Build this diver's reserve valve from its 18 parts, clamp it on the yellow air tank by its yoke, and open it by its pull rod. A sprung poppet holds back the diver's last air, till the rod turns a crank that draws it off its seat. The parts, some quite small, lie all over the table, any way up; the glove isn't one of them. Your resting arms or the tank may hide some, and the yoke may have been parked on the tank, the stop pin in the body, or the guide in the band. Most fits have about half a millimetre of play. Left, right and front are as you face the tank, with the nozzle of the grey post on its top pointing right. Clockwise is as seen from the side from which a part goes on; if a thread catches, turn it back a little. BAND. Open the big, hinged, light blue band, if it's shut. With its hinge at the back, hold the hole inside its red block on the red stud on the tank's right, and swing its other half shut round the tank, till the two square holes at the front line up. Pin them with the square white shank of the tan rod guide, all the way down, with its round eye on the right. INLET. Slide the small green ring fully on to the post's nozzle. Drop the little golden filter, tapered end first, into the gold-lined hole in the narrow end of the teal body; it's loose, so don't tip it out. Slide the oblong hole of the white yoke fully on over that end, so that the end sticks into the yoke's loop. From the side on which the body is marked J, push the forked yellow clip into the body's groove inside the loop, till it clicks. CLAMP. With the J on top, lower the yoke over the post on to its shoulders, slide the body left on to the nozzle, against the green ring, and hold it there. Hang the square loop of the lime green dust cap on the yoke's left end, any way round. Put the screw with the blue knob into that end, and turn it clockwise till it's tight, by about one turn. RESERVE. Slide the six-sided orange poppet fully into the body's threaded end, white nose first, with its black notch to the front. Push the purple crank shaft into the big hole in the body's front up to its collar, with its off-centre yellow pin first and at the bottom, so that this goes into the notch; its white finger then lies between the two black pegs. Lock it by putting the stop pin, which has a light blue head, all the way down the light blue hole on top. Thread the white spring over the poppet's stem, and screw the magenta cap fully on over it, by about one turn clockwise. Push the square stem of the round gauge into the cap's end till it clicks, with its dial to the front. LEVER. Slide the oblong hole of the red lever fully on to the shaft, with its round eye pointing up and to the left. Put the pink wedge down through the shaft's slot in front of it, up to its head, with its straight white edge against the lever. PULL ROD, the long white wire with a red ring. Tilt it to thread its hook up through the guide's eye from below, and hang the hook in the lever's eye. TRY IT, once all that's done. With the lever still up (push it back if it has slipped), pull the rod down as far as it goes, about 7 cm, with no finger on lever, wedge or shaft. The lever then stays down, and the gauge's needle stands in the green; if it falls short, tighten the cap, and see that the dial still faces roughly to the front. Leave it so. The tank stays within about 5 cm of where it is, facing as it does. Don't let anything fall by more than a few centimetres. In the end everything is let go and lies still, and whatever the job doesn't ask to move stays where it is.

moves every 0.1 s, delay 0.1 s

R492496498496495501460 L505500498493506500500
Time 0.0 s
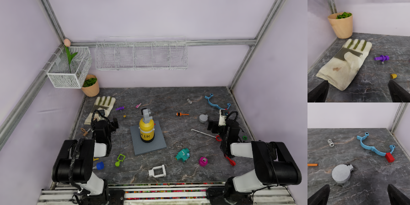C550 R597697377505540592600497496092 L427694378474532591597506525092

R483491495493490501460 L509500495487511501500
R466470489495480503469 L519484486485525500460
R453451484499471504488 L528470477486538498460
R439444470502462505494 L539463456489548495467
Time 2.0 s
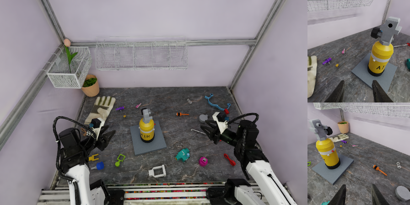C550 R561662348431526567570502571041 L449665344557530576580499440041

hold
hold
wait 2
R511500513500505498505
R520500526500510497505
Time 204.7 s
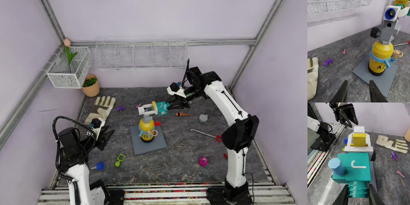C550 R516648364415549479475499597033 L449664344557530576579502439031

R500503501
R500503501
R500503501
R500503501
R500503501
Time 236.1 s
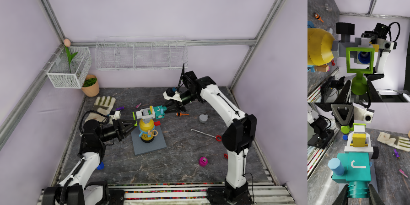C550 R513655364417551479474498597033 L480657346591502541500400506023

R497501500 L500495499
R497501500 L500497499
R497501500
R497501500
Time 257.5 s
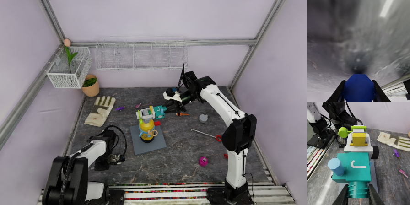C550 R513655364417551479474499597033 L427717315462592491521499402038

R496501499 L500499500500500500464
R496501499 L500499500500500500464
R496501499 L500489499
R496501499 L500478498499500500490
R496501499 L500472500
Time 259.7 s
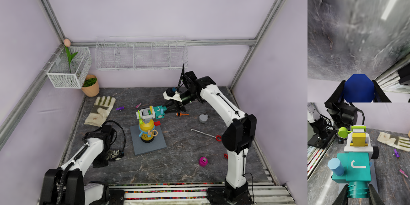C550 R513655364417551479474499597033 L428706317465594495527505404038

R496501499 L519500528529463482490
R496501499 L521500536532459478490
R496501499 L521500540533457474490
R496501499 L522498544534456471490
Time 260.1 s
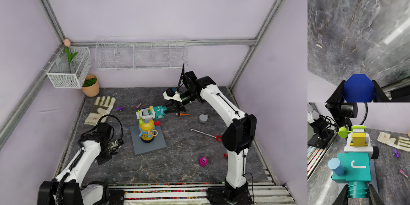C550 R513655364417551479474499597033 L432704325478597512560523423038

R496501499 L523493546534456467490
R496501499 L524487549534457465490
R496501499 L523480550533459461490
R496501499 L523475551533461458490
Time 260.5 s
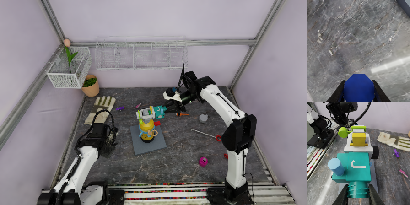C550 R513655364417551479474499597033 L437703334495593535591519464038

R496501499 L522469549532463455490
R496501499 L522463548532466453490
R496501499 L521455545531470449490
R496501499 L521448543530473447490
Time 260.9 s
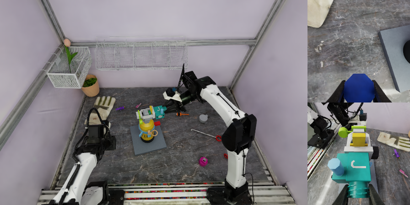C550 R513655364417551479474499597033 L443697345511579560599484503038

R496501499 L521441537529477444490
R496501499 L522435532529482443490
R496501499 L524429523527488441490
R496501499 L526424517526493440490
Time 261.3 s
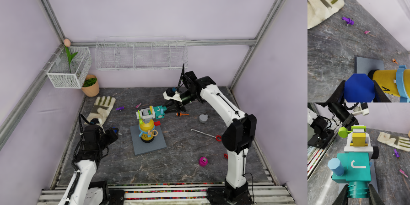C550 R513655364417551479474499597033 L449685353526554580574436519038

R496501499 L529422507524499441490
R496501499 L531423499522504443490
R496500499 L530433495518506452490
R496501499 L528442494515507462490
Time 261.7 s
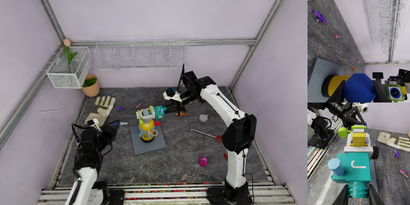C550 R513655364417551479474499597033 L456669355540521589527404511038

R496501499 L526455495513506474490
R496501499 L524465497511505483490
R496501499 L514475498510502491490
R496501499 L504481501509499495490
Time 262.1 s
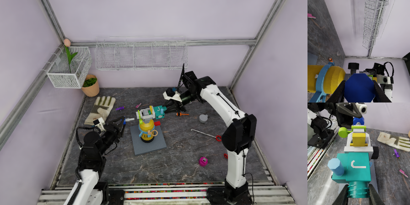C550 R513655364417551479474499597033 L466660353551505586501400505038

R496501499 L498484502509498497490
R496500499 L498486502508498499490
R496501499 L498486501508499499490
R496501499 L499487500508499500490
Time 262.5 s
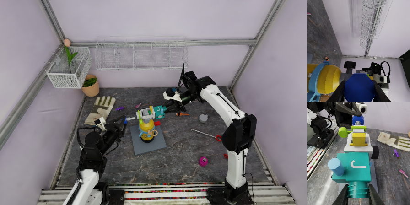C550 R513655364417551479474499597033 L467658354550503587498400505038

R496501499 L499488500508499500490
R496501499 L500489500507500500490
R496501499 L499491500506500500490
R496501499 L500492500504500500490
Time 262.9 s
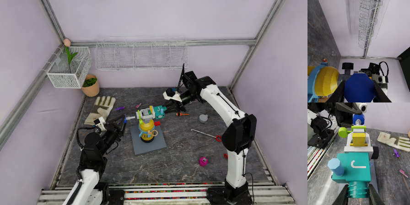C550 R513655364417551479474499597033 L466657354549499587497400501038

R496501499 L501495499
R496501499 L501498499
R496501499
R496501499
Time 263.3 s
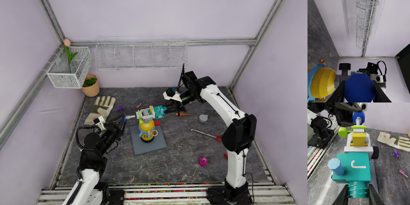C550 R513655364417551479474499597033 L466655354549497587497400498038

R496500499 L503500500
R496501499 L506500501500499500490
R496501499 L505500501
R496501499 L505500502
R496501499 L504501504500497501490
R496501499 L504501504499497501490
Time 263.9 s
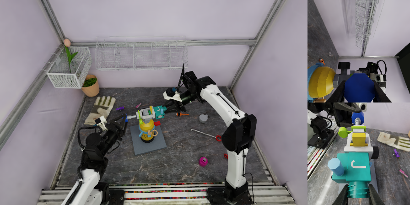C550 R513655364417551479474499597033 L468655354549497587497400498038

R496501499 L505501504499497501490
R496501499 L505500505500496501490
R496500499 L504499504500497501490
R496501499 L504498504500497501490
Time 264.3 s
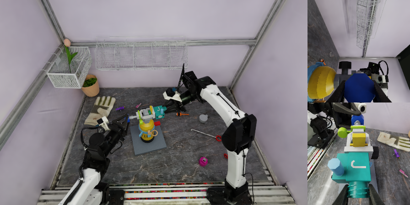C550 R513655364417551479474499597033 L470656354548498588498400499038

R496501499 L505496504501497501490
R496501499 L504496504
R496500499 L502496504
R496501499 L500496503
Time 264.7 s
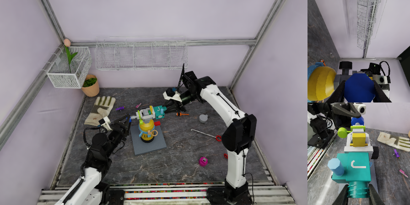C550 R513655364417551479474499597033 L472657355546498589499400499038

R496501499 L500496502
R496501499 L501495502
R496501499 L501496502
R496501499 L501496502
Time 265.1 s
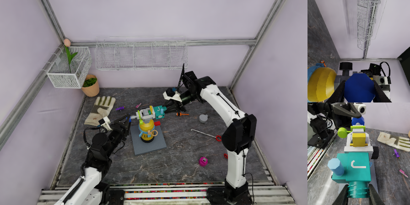C550 R513655364417551479474499597033 L472657355546498589499400499038

R496501499 L501497502
R496501499 L500498501
R496500499
R496500499
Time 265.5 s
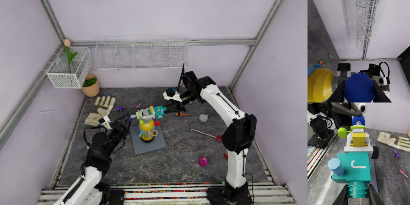C550 R513655364417551479474499597033 L472656356545498589499400498038

R496501499
R496500499
R496501499 L502501500499499500490
R496501499 L503501499500498499490
R496501499 L504501500
R496500499 L503501501
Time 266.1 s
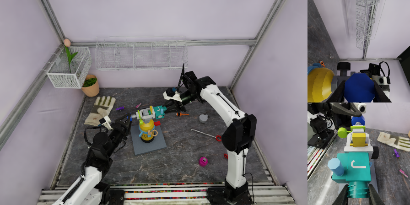C550 R513655364417551479474499597033 L473656355545498589499400498038

R496501499 L502501502
R496501499 L504500501
R496500499 L506500502
R496501499 L507500502
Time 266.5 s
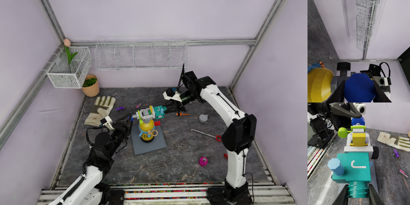C550 R513655364417551479474499597033 L474656356544498590499400498038

R496501499 L505500502
R496501499 L505500502
R496501499 L506500502
R496501499 L505500501
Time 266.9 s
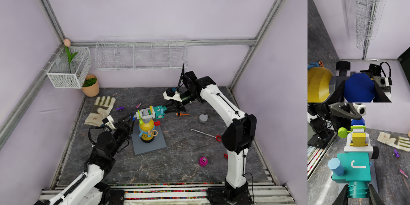C550 R513655364417551479474499597033 L476656356544498590499400498038

R496500499 L504500500
R496501499 L500500500
R496501499 L500500500500500500490
R496501499 L500500499
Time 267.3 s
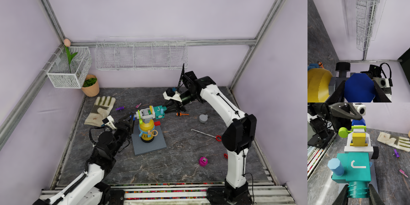C550 R513655364417551479474499597033 L476656357542498591499400498038

R496501499 L500500498
R496501499
R496500499 L499501499500500500526
R496501499 L499501499500500500526
R496501499 L499501499500500500523
R496501499
R496500499
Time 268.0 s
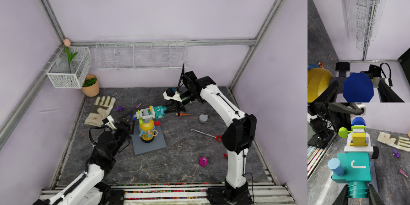C550 R513655364417551479474499597033 L476655357542497591499400498062

R496500499 L500502499
R496500499 L501503499
R496500499 L507500494502514501500
R496500499 L513497488504527501500
R496501499 L511498486504542503500
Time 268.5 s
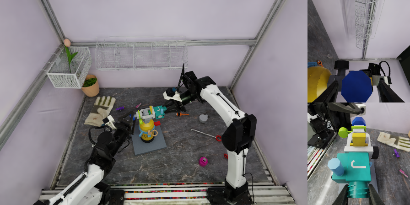C550 R513656364417551479474499597033 L476655356547496588499400497062

R496500499 L512501482504554506500
R496500499 L511500484502559505500
R496501499 L512498484500562504500
R496500499 L512495483502553503500
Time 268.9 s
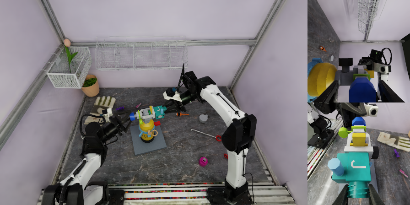C550 R513656364417551479474499597033 L474657359576500565500400500062

R496501499 L510492483504541502500
R496500499 L508496482504527501500
R496500499 L505500486502516501500
R496501499 L501502491500508500500
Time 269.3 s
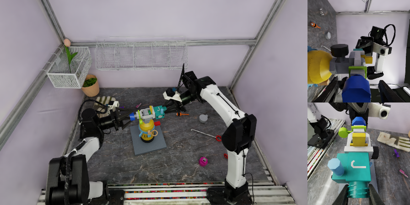C550 R513656364417551479474499597033 L476655356595500532501400497062

R496500499 L500502496500504500500
R496501499 L499502499
R496500499 L499502500
R496501499 L498502501
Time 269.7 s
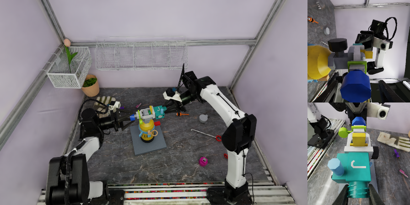C550 R513656364417551479474499597033 L477655354596500527501400496062

R496500499 L499502502
R496501499
R496500499
R496500499
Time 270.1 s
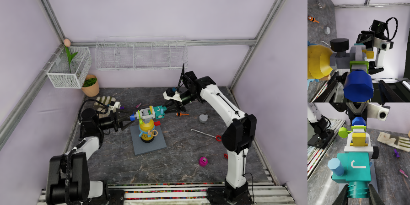C550 R513656364417551479474499597033 L476656355596500527501400497062

R496501499
R496500499 L500499500500500500460
R496500499 L500499500500500500460
R496500499 L500500500500500500460
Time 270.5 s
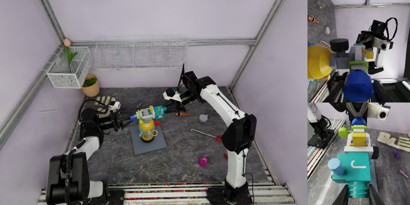C550 R513656364417551479474499597033 L476656355596500527500400497041

R496500499 L500500500500500500464
R496501499 L500500500500500500464
R496500499 L500500500500500500464
R496500499 L501501499507501502490
R496500499 L502502498515501504490
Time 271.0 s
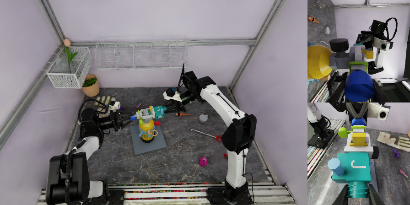C550 R513656364417551479474499597033 L476656355596500527501400497038

R496500499 L503502499531501508490
R496500499 L504502499543501511490
R496500499 L503502500554501514490
R496500499 L502502500560501516490
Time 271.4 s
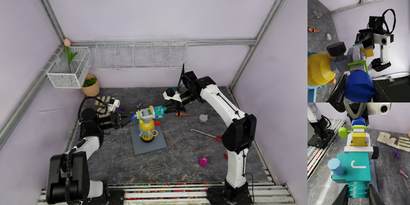C550 R513656364417551479474499597033 L476656355596499526507405471038

R496501499 L502501501564501517490
R496501499 L502501501565501517490
R496500499 L503501501565501517490
R496500499 L503501501565501517490
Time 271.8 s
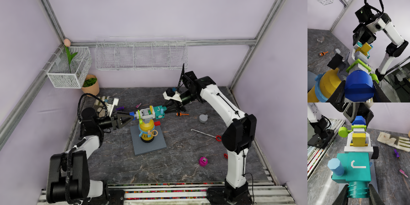C550 R513656364417551479474499597033 L476656355597499525520440423038

R496500499 L503500501566501517490
R496500499 L503500501566501517490
R496500499 L502500501566501517490
R496500499 L503499501566501517490
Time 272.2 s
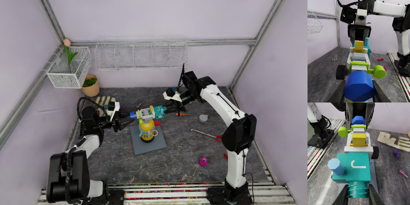C550 R513656364417551479474499597033 L476655356597500524524500403038

R496500499 L503499501565501517490
R496500499 L503499500565501517490
R496501499 L503498499565501517490
R496501499 L503498498566501517490
